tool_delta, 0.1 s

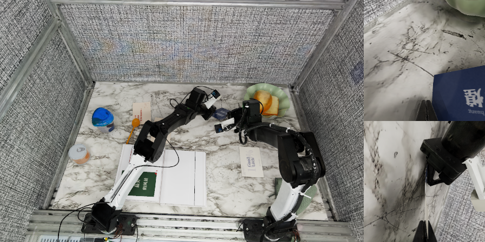R 219 853 600, -35 63 69, -28 -78 56, 1. L 167 920 699, 70 55 46, 54 2 -84, 0. Camera 933, 0 83 56, 100 0 0

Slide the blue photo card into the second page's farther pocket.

R500496501501500500499 L493507500498497499500
